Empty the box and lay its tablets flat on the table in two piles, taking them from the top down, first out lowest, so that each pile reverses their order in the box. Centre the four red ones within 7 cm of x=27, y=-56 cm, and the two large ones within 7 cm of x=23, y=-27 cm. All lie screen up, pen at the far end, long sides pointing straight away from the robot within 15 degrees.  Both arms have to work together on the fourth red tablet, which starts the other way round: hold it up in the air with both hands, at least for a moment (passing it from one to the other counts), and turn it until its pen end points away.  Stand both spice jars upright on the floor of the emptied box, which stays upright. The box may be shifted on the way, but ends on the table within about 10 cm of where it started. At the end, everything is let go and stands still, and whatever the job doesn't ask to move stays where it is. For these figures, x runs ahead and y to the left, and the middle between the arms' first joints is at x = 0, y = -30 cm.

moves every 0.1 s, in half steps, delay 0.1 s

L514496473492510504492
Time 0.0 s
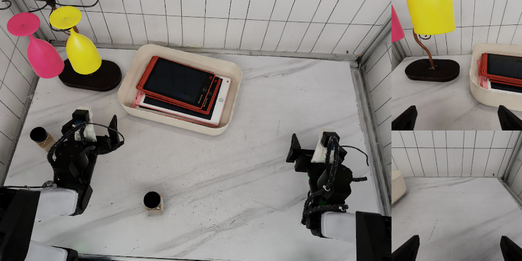C565 R585693337509526596600500491093 L434688350508516598600499492093

L529494446482518509492
L533490440480520509500
L542496433477526511500
L546524425465530514500
L542538429463528516500
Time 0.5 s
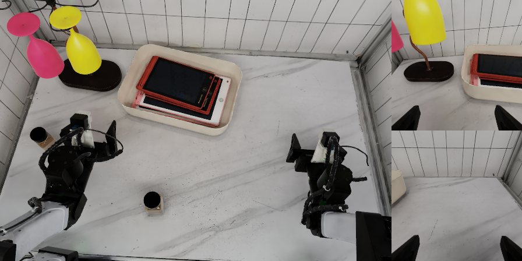C565 R585693337509526596600500491093 L439680339519522596598502480085

L544538423461530516500
L545542417457532519500
L542532425461530516500
L542518425465530516500
L543518421463530516500
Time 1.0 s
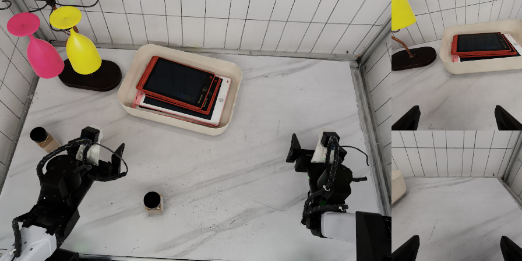C565 R585693337509526596600500491093 L446682326531541586593505464085

L538518428467528514500
L538516422467528516500
L537518418467528516500
L536512424471526514500
L530510424473526516500
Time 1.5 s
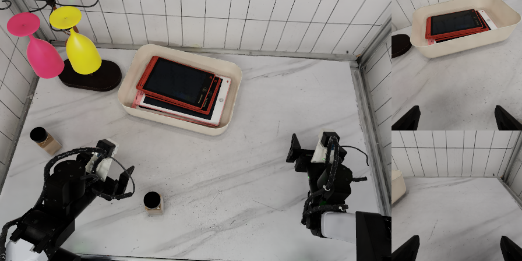C565 R585693337509526596600500491093 L454683313542556572585504447085

L529512420471526516500
L526510428475522513500
L526508428475520513500
L522508431475518513500
L522502435477516511500
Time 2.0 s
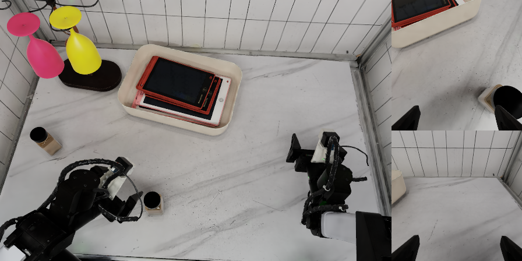C565 R585693337509526596600500491093 L462685298549570552572501430085

L510500457482508509500
L506502466484504509500
L506502470486504507500
L510498467488506505500
L508494473490506505500
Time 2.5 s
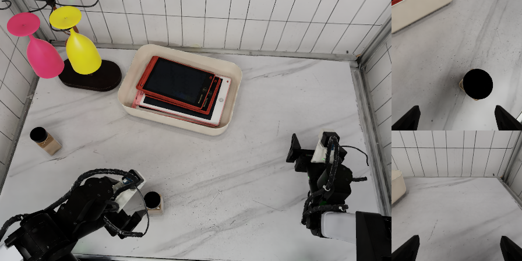C565 R585693337509526596600500491093 L465686291549576543567498426085

L507492480492504504500
L507492482492502504500
L505494484494502502500
L505494484494502502500
L505492484494502502500
